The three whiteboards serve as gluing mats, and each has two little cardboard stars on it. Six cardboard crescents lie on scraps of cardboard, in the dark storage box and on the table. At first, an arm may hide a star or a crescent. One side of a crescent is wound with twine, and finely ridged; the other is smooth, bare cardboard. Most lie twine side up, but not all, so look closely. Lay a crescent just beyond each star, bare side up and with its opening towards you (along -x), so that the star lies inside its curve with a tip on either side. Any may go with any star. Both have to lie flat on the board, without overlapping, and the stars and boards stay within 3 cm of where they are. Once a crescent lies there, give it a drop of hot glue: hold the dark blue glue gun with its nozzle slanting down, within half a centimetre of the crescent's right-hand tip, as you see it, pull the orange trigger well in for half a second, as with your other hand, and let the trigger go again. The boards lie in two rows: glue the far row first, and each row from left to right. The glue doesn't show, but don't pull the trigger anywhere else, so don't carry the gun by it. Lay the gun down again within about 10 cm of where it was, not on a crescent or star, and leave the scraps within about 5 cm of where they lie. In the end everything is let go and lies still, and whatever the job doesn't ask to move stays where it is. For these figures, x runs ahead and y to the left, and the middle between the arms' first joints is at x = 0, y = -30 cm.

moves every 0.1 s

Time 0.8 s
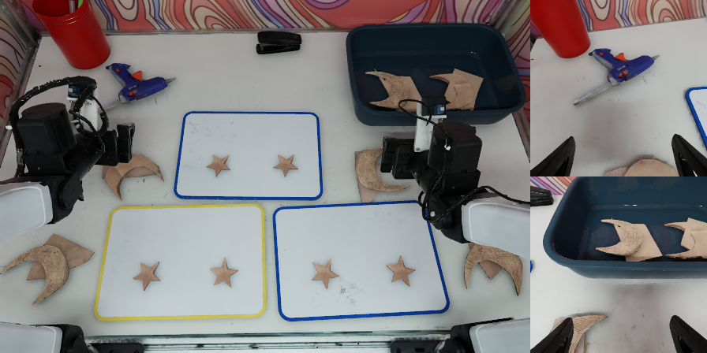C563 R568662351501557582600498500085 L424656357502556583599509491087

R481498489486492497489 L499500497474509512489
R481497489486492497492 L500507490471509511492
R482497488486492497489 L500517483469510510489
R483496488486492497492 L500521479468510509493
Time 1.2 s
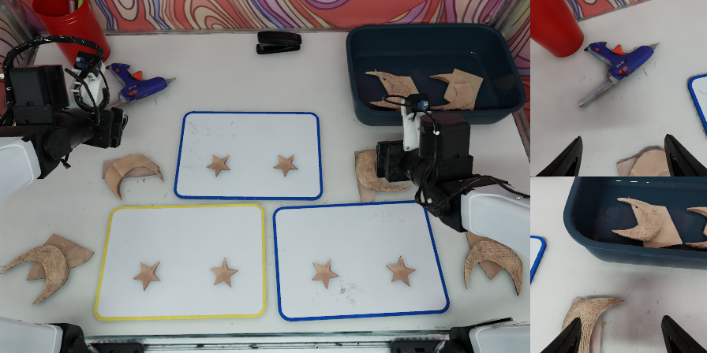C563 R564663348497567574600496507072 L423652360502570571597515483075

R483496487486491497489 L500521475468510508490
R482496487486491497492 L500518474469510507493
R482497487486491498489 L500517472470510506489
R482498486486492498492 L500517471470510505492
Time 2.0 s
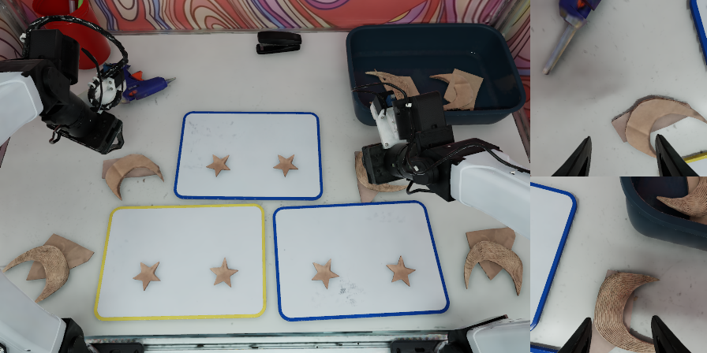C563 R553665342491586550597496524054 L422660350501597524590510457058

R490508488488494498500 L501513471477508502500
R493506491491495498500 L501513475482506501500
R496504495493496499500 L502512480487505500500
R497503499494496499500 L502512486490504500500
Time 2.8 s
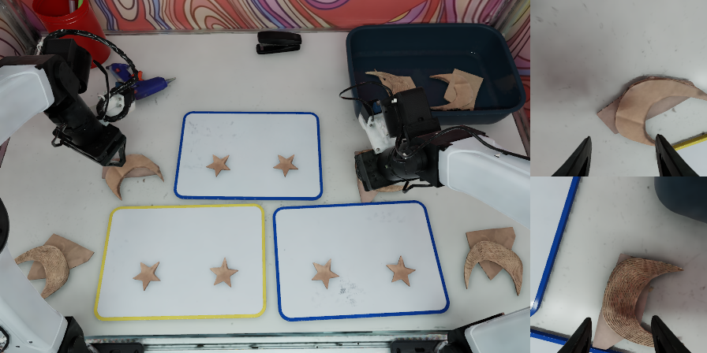C563 R551669338490592537595498530054 L422666345500600507587503450058

R498500502497497500500 L502513489493502500500
R498499502498498500500 L502511489493502500500
R498498502 L502509489494502500500
R499497502 L502508489494502500500
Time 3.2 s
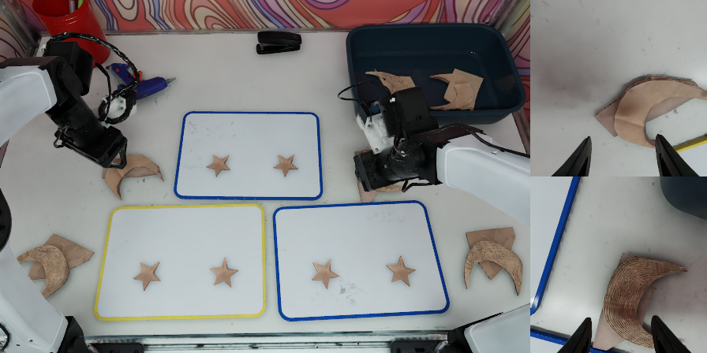C563 R551670338490593535595498532054 L422668345500600505586502450058

R499497502 L502506490494502500500
R499497502 L502506489494501500500
R499497502 L502506490494501500500
L502505491495501500500
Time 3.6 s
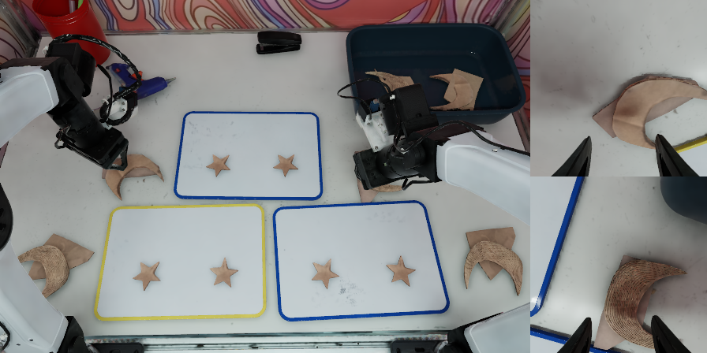C563 R550669339489593535595499532054 L422669344500600503586501449058

L501503492496501500500
L500501495
L500501496
L500500498
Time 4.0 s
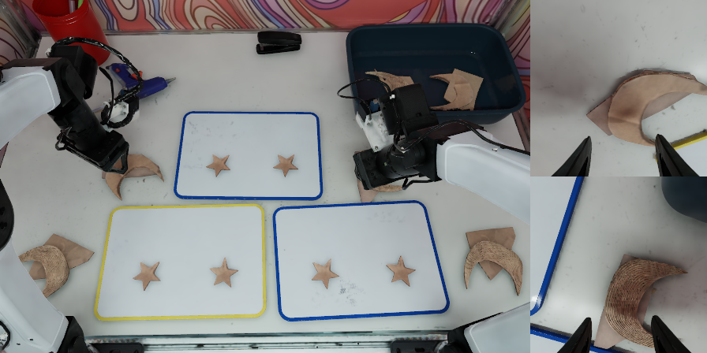C563 R550669339489593534595499533054 L423669342500600501586500448058

hold
hold
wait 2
R500504500500499500500 L501507501501499500500
R499508499 L502512501
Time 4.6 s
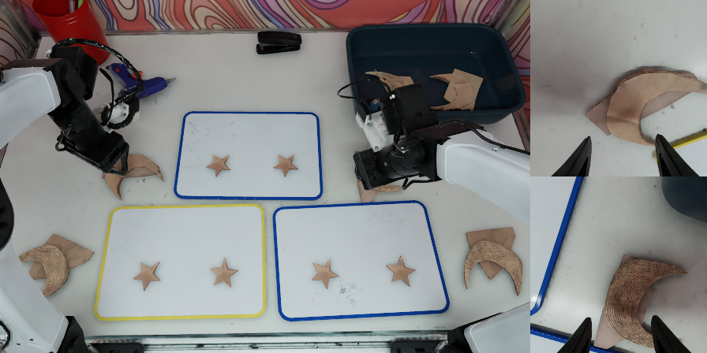C563 R550669339489593534595499533054 L423670342500600500586500448058

R499509499 L503514502501498500500
R499511500 L502513506502498500500
R499512499 L501510508503498500500
R500515497 L500509507503498500500
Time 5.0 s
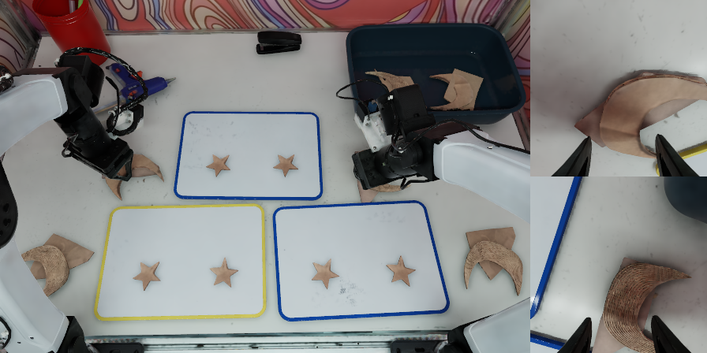C563 R550671340489593534594499533054 L423674341500600498586499448058

R500514496 L500507506503498500500
R500514496 L500508506503498500500
R500513497 L500508506503498500500
R500512497 L500507506503498500500
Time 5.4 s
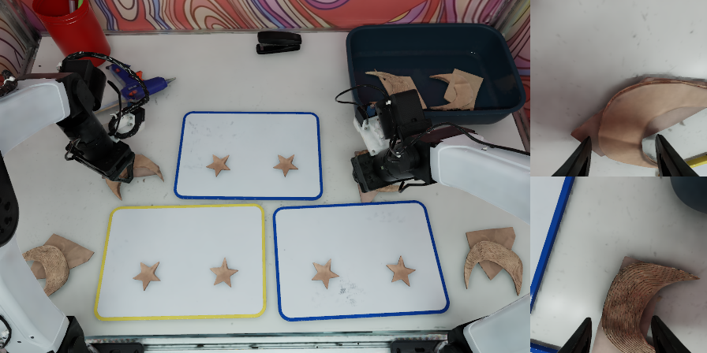C563 R550674339489593534594499533054 L423676341500600499586499448058

R500510497 L500505506502498500500
R500508497 L500503505
R500506496 L500503505
R500506496 L500503505
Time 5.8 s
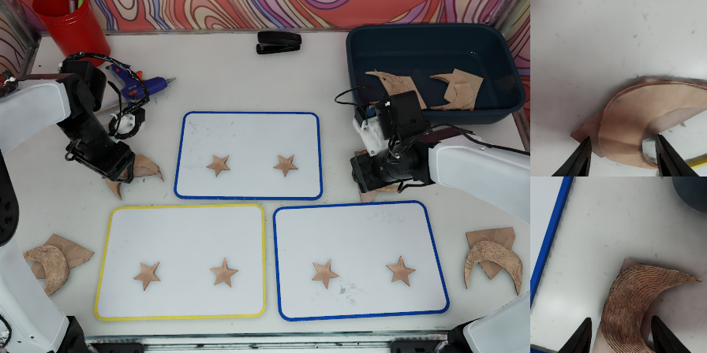C563 R550675340489593535594499533054 L423677341500600499586499449058

R501507495 L500503505
R501507495 L500503504
R500505496 L500503504
R500502498 L500503504
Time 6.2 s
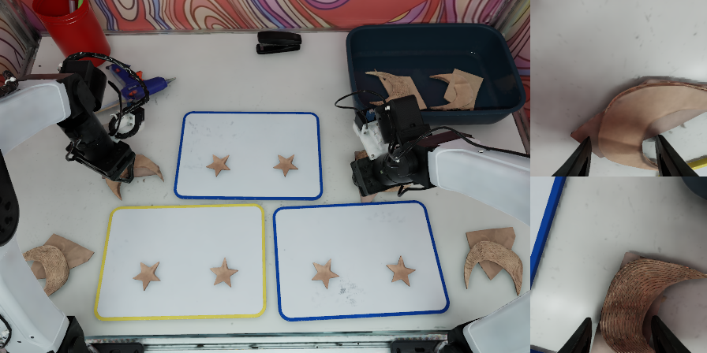C563 R550676339489593534594499533054 L423677341500600499586499450057

L500503504
L500503504
L500503504
L500503504
L500503504
L500503504
L500503504
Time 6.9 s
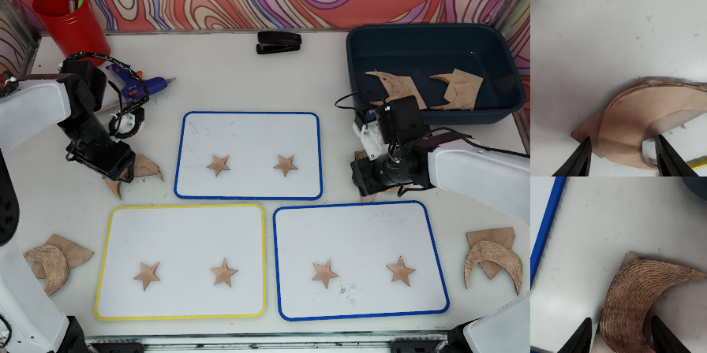C563 R550676339489593534594499533054 L423677341500600499587499450057

R500500500500499500485 L500503504
R500500500500499500485 L500503504
R500500500500499500492 L500503504
L500503504
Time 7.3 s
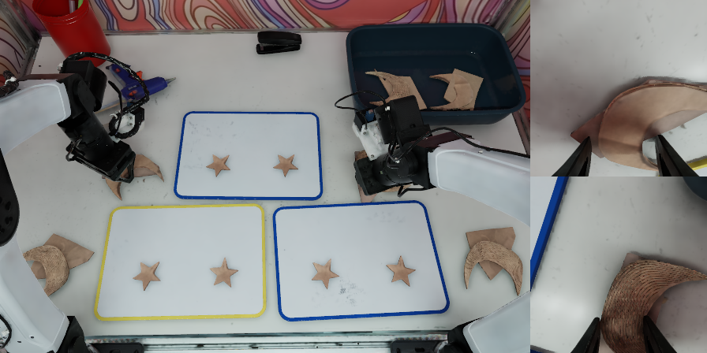C563 R550676339489593534594499534039 L423677341500600499587500450057

R500501500 L500503504
L500503504
R500503500 L500503504
R500504500 L500503504
R500503500 L500503504
R500502500 L500503504
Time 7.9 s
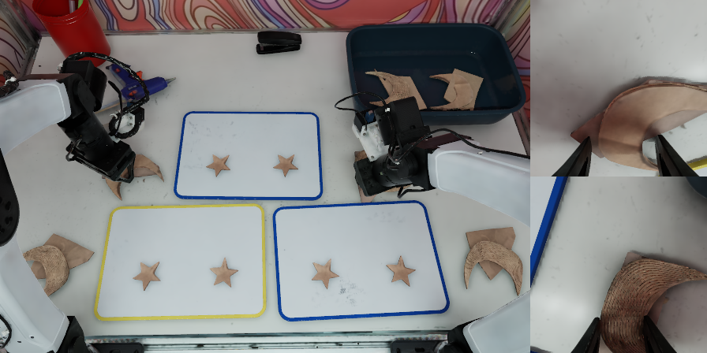C563 R550677338489593535594499534039 L423677341500600499587500450057

L500503504
R500502500 L500503504
R500502500 L500503504
R500502500 L500503504
L500503504
L500503504
L500503504
L500503504
L500503504
L500503504
L500503504
R500501500499500500488 L500503504501500500473
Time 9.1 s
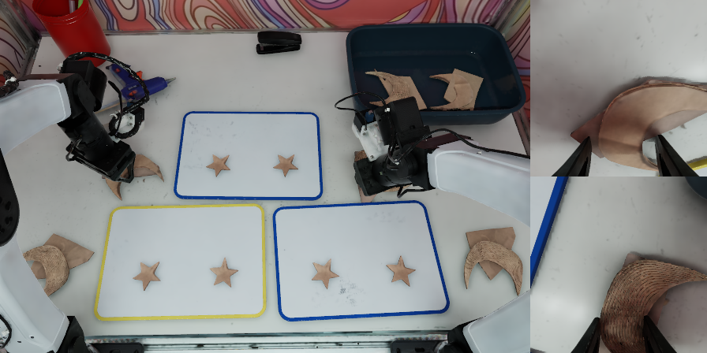C563 R550677339488593535594499534039 L423677341500600499587500450057

R501501500499500500488 L500503504502500500473
R501501499499500499491 L502502500500500499485
R501500499500500499491 L501501498499500499492
R501500500500500499491 L501501498499500499492
L501501498499500499492
L502501498
L501501498
L501501498
L501501498
L501501498
L501501498
L501501498
L502501498
L502501498
L501501498
L501501498
R500493502502500501490 L501494500502500499490
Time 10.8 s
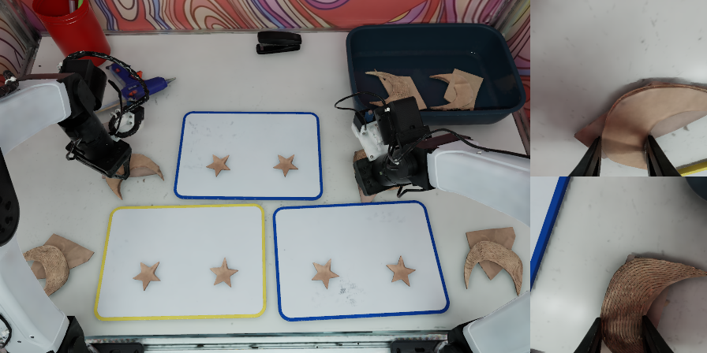C563 R550677339488593535594499535036 L423677342499600500587501450039

R499486504504500501490 L501487502504500499490
R498473507508500503490 L501475505508500499490
R497461509512500504490 L502463508512500499490
R497458509512500504490 L513454511511505499490
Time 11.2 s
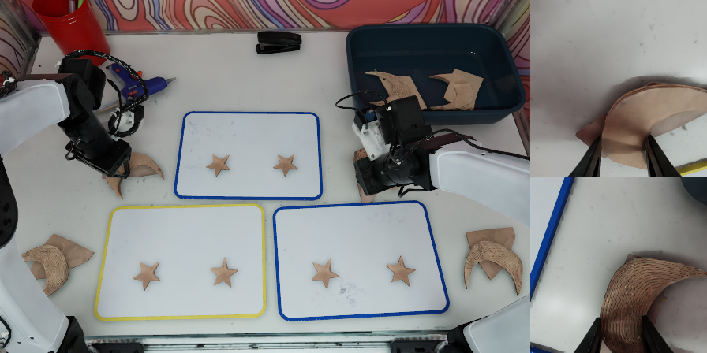C563 R550674339488592537594499535036 L423675343500600503587502450039

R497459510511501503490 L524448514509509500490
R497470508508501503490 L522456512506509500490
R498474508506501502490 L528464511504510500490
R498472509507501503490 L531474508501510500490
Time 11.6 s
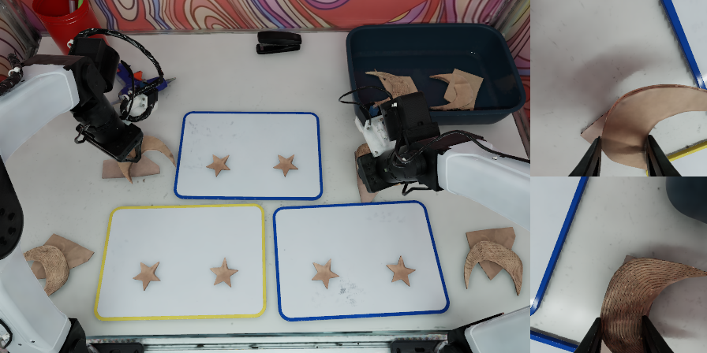C563 R550671338487592538594498535036 L432667348501600509582504443035

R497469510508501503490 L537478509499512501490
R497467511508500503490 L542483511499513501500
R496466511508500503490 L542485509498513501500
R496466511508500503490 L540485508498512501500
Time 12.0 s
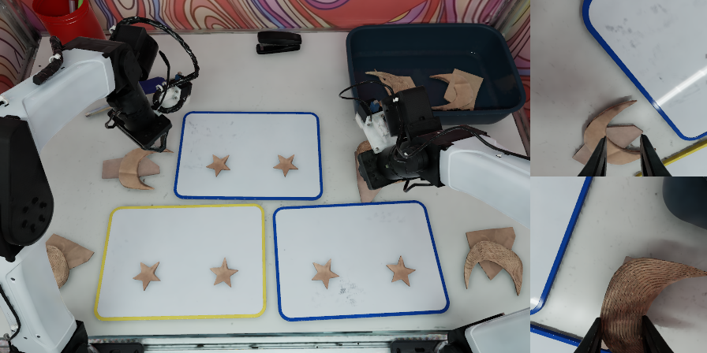C563 R550669339487592538594499535036 L444666352502600507575503433029

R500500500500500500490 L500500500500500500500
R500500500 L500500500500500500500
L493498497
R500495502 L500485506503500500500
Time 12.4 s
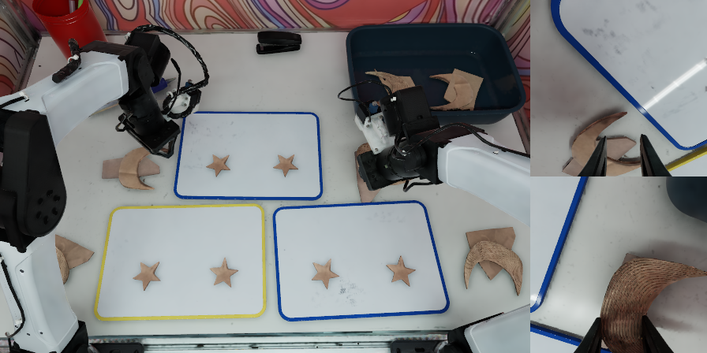C563 R550670338488593535594499535036 L447671351501600502573500431029

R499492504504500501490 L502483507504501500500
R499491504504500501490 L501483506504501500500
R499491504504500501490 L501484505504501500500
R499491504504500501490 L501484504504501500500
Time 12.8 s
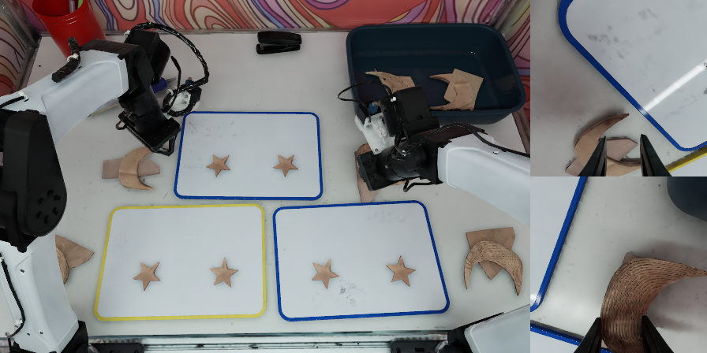C563 R550670338488593535594499535036 L448670352501600503573501431029

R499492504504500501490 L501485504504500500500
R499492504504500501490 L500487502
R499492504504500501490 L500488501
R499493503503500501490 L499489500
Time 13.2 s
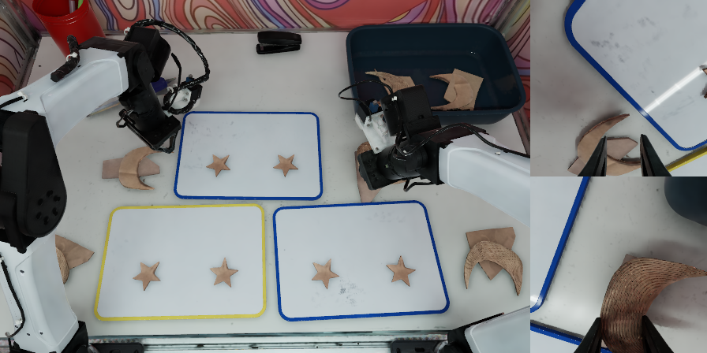C563 R550668339488592536594498535036 L448668353502600505572502431029

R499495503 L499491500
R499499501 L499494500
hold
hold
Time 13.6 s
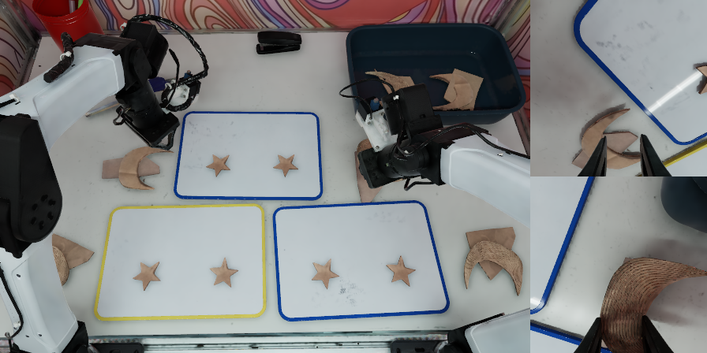C563 R550668339488592538594498535036 L448666353502600507572504431029

L500502500
hold
L491501497499494500500
L481501495498487500500
L474500492497480500500
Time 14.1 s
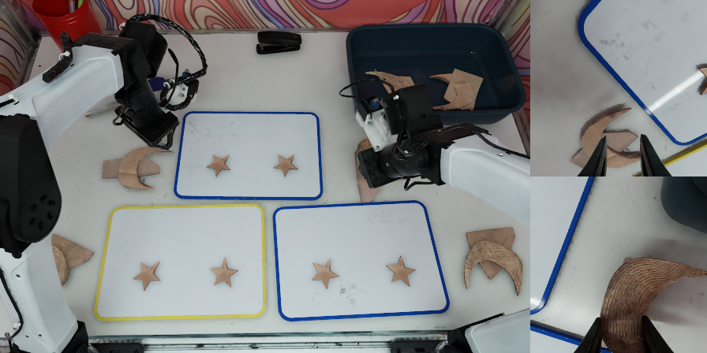C563 R550668339488592538594498535036 L448666353501600507574504433029

L469500488497475500500
L468502485496473500526
L471503484496472499526
L480504488496480499514
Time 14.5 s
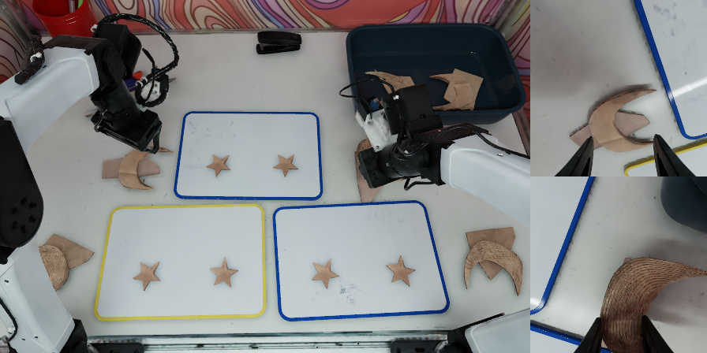C563 R550668339488592538594498535036 L438665350500600505590502456054

L482505489496481499500
L484506490497483499500
L484506488496483499500
L486505490497486500500
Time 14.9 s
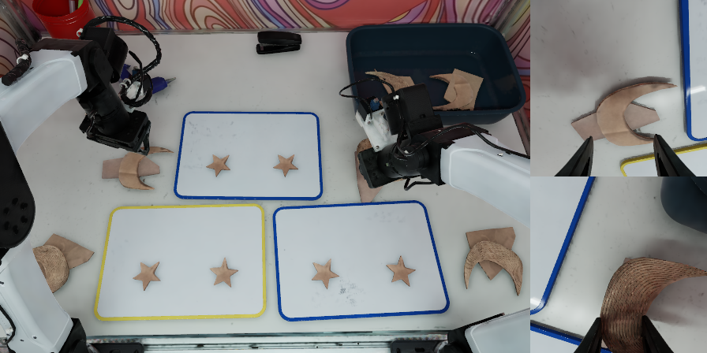C563 R550668339488592538594498535036 L434665349500600503595501470054

L489507492498488500500
L491509492497489499500
L491511492497488499500
L490511495498488499500
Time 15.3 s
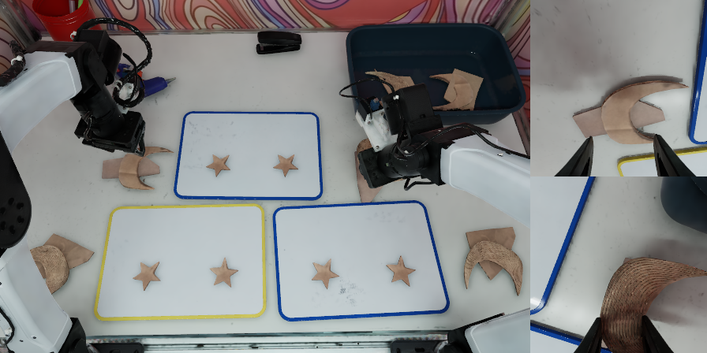C563 R550668339488592538594498535036 L431666347499600502598501481054

L491513494498488499500
L493512495498490499500
L495510496499493499500
L497508497499496500500
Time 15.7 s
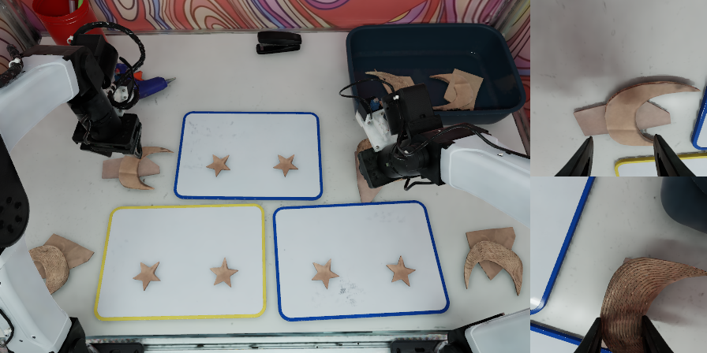C563 R550668339488592538594498535036 L430667347499600501599501489054

L498508497
L498507497
L497507497
L498506497
